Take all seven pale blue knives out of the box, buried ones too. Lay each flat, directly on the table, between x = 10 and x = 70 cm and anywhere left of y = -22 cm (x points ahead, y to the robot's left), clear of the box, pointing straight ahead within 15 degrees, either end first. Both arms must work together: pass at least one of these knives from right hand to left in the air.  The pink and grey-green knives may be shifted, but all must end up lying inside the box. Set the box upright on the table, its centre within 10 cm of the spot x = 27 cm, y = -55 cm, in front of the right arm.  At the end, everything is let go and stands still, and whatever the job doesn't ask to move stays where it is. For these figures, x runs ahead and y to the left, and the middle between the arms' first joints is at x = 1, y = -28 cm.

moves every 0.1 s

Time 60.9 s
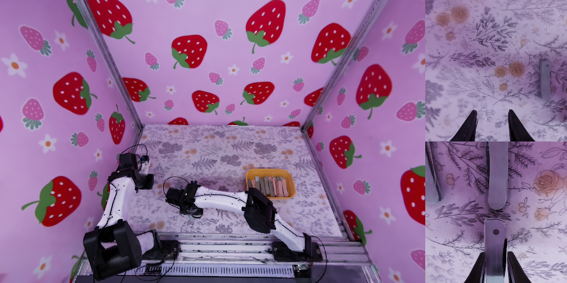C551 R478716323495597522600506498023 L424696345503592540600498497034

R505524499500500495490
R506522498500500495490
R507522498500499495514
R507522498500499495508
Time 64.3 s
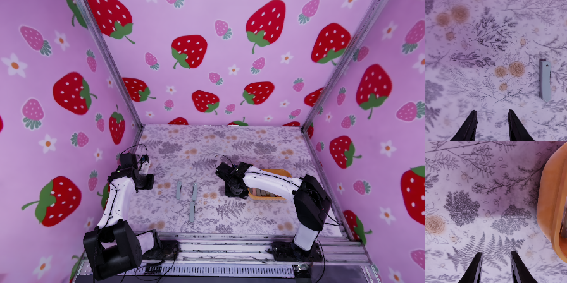C551 R532707340507598519600493497031 L424696345503592540600498497034

R526478513503499506500
R525479514503499506500
R528481513503498506500
R536482515503498505500
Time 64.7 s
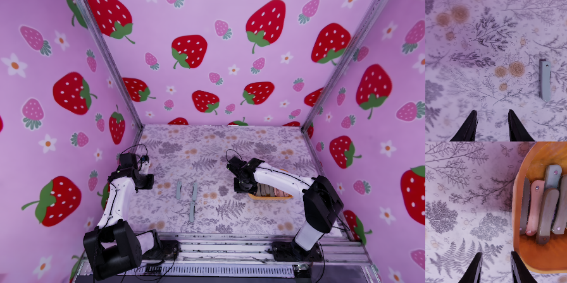C551 R543705344507598518600493497031 L424696345503592540600498497034

R527482513504499506500
R525482513504498506494
R524485513504497506494
R527486513504497505500
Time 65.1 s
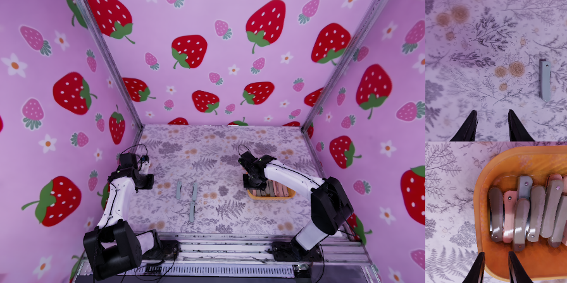C551 R553705348508598518600493496026 L424696345503592540600498497034

R526486514504498505500
R513484509505498505500
R507489507505498506500
R504494505505498506500
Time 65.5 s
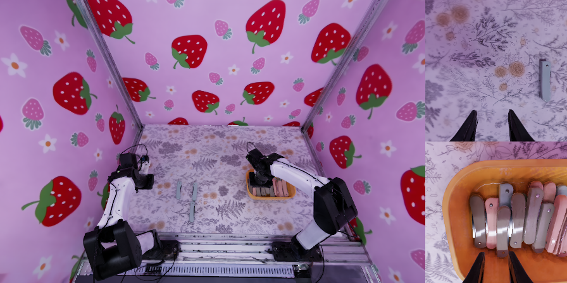C551 R559705350508598517600492497026 L424696345503592540600498497034

R504496505505499506500
R504495507506500506500
R502493508506500506500
R501493508506500506500
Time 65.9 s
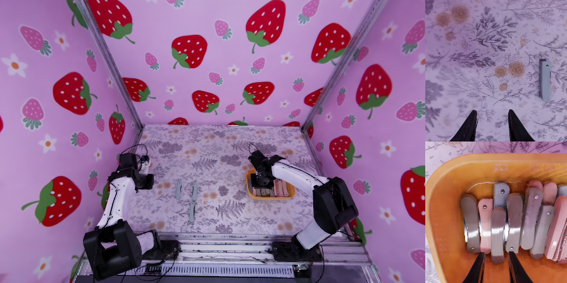C551 R562708350508598517600492498026 L424696345503592540600498497034

R501493507506500506500
R502494507505500506500
R501492506505500505500
R499490506505500505500
